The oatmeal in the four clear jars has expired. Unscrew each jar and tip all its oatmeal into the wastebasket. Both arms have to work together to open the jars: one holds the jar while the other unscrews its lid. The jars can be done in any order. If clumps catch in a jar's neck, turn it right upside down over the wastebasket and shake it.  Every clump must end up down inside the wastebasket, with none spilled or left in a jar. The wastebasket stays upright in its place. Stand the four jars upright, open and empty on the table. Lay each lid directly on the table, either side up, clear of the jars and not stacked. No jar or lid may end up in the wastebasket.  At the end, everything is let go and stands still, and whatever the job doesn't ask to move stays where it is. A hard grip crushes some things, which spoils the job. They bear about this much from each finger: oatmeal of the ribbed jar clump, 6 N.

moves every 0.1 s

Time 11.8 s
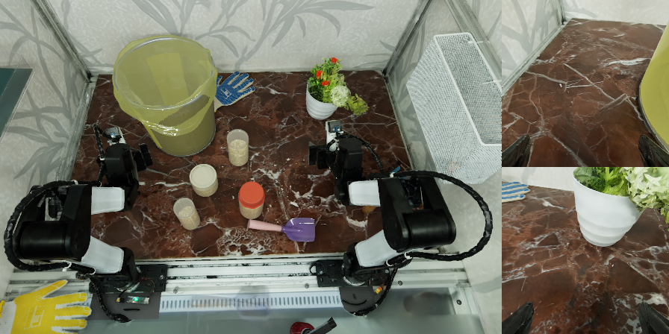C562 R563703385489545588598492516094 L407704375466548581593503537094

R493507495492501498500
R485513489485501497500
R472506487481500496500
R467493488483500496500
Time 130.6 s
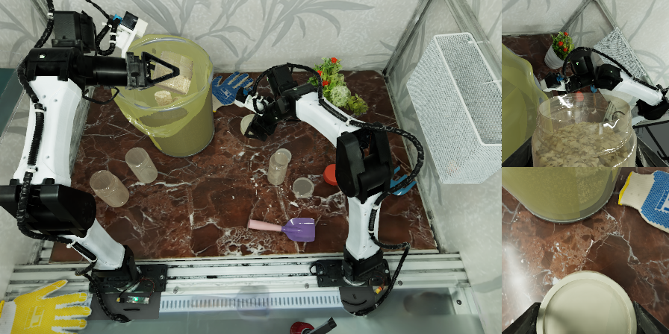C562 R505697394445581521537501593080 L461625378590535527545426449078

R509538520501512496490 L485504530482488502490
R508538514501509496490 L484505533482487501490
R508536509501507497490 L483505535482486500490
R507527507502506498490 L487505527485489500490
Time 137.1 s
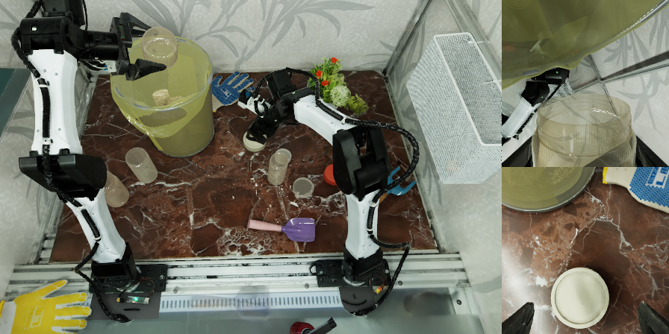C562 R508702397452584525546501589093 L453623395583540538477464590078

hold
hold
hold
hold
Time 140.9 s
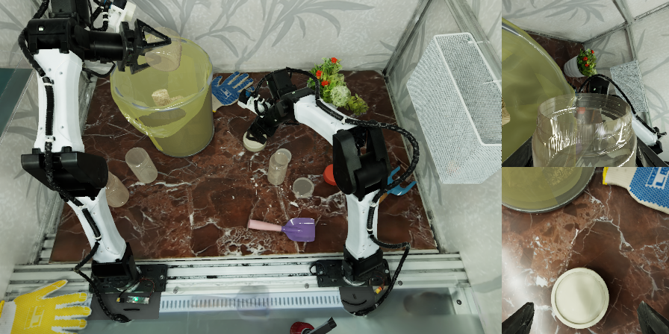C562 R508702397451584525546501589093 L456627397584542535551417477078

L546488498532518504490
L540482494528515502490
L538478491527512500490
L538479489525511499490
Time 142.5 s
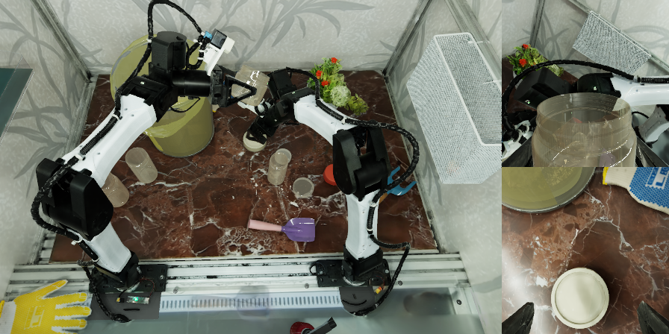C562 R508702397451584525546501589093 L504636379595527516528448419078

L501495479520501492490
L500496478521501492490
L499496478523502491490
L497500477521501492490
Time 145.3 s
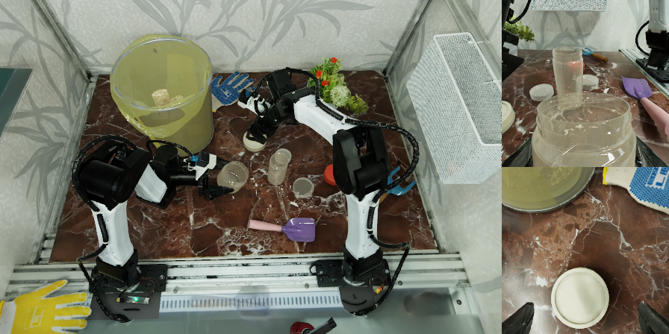C562 R508702397451584525546501589093 L492702352599512503504493400078

L496511497504500499490
L496507498505500499490
L496505498504500498490
L496506498503500499490
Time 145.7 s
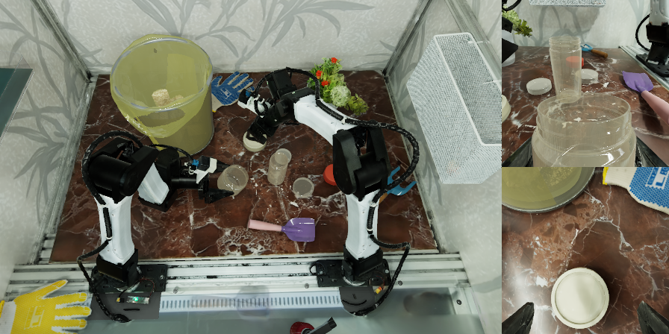C562 R508702397451584525546501589093 L492706351599512503504493400078

L496506498503499499490
L496504499503499499490
L496506499503499499490
L497504499
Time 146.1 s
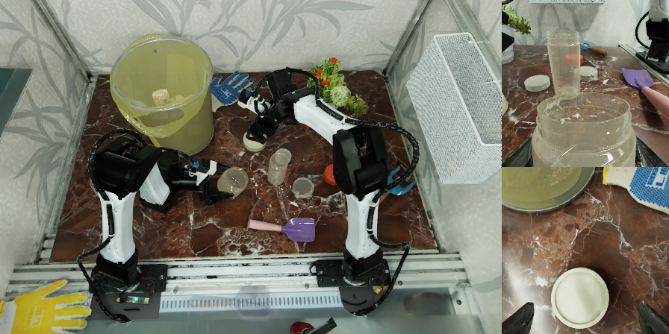C562 R508702397451584525546501589093 L492708351599512503503494400078

L497503500
L497503500
L497503500
L497503500
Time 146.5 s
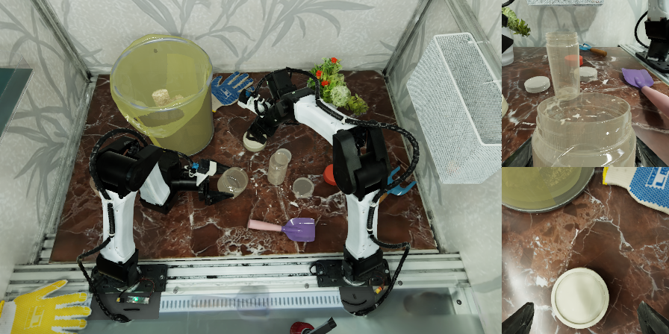C562 R508702397451584525546501589093 L492708351599511503503495400078

L497503500
L497503500
L497503500
L497502500
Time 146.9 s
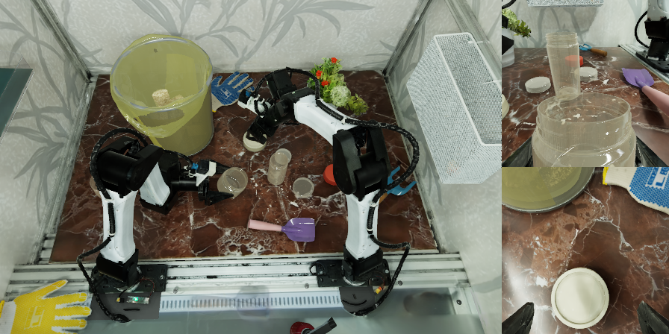C562 R508702397451584525546501589093 L492708351599511503503497400078

L498502500
L499502500
L499502500
L499502500
L499502500
L500502500
L500502499
L500502499
hold
L500502499
hold
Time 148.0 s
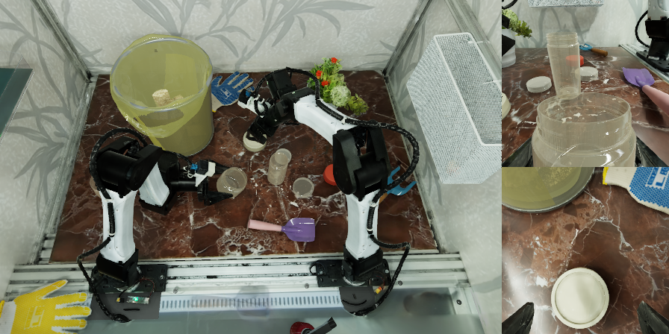C562 R508702397451584525546501589093 L491708351599511503504497400078

L500502500498500500517
L500502500498500500517
L500502500499500500515
L501495501
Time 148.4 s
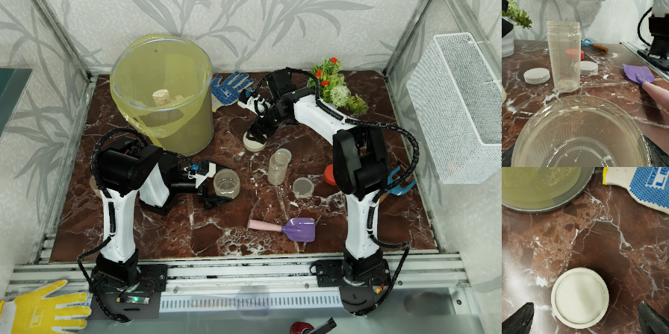C562 R508702397451584525546501589093 L491711350599513504505492400093

L501491502505501498500
L501491502505501498500
L501491502505501498500
L501492502505501498500
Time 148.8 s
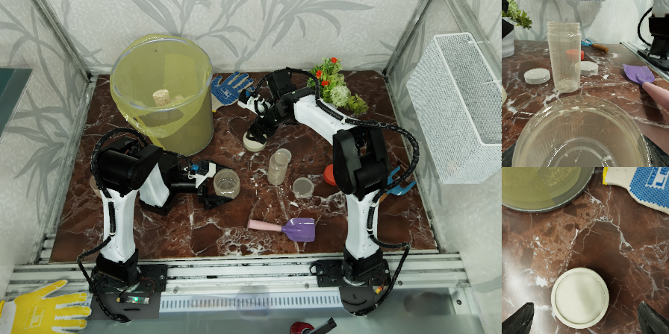C562 R508702397451584525546501589093 L491711350599513504505492400093

L500488501502501499500
L498486500500502500500
L495479499498502500500
L492475497496502501500
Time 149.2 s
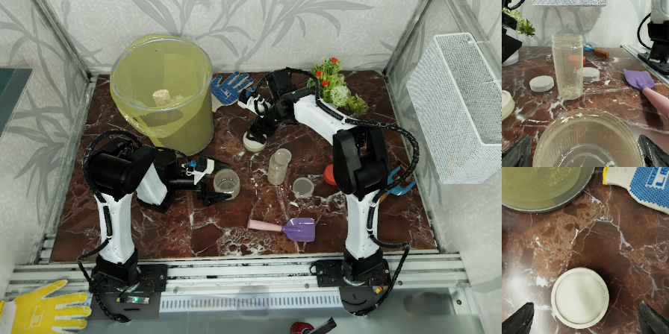C562 R508702397451584525546501589093 L490705352599512505505495400093

L490469496497502501500
L489464495498502500500
L492465494499502500500
L494470492
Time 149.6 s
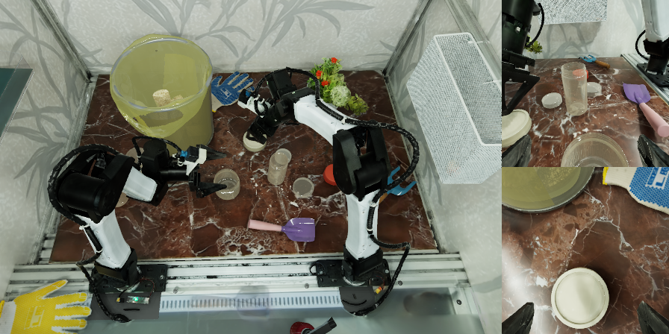C562 R508702397451584525546501589093 L487691353599510506506499400093

L498485492496502502500
L499497493495502502500
L499505495495501502500
L500505496496501501500
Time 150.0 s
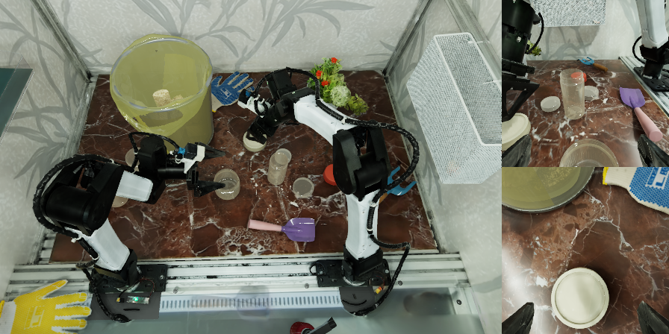C562 R508702397451584525546501589093 L487688351599511505505497400093

L500504496
L500503497
L500503496
L500503497
L500502497
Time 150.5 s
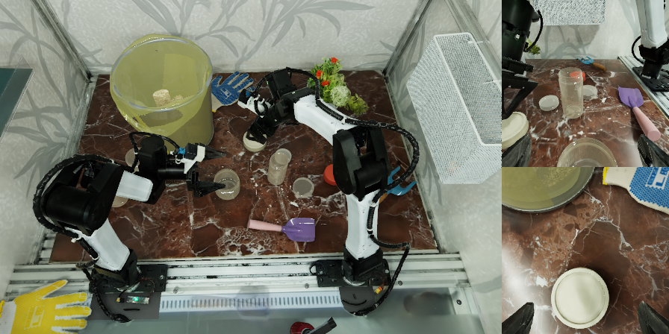C562 R508702397451584525546501589093 L487689351599511504505495400093

L500502498
hold
hold
hold
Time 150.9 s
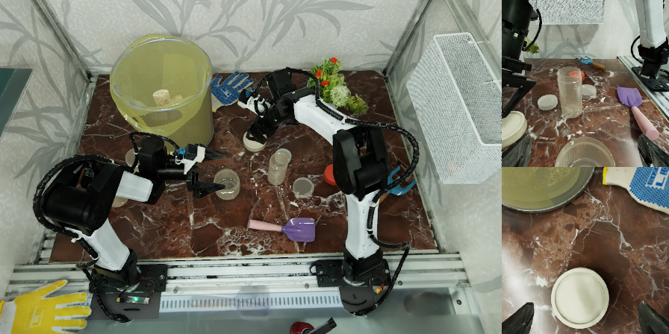C562 R508701397451584525546501589093 L487689351599511504505495400093

hold
hold
hold
hold
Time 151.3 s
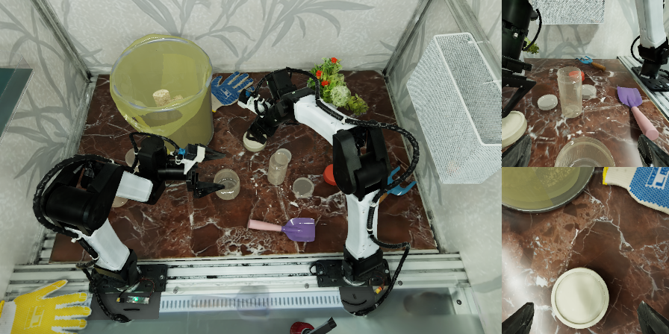C562 R508701397451584525546501589093 L487689351599511504505495400093

hold
hold
hold
hold
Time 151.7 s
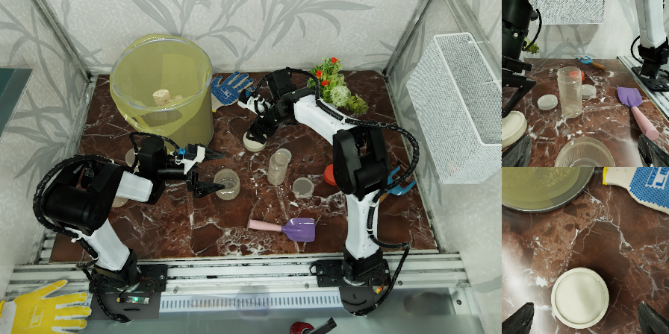C562 R508701397451584525546501589093 L487689351599511504505495400093

hold
hold
hold
hold
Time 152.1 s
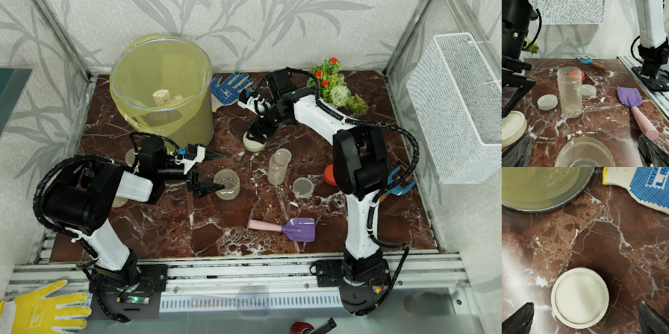C562 R508701397451584525546501589093 L487689351599511504505495400093

done
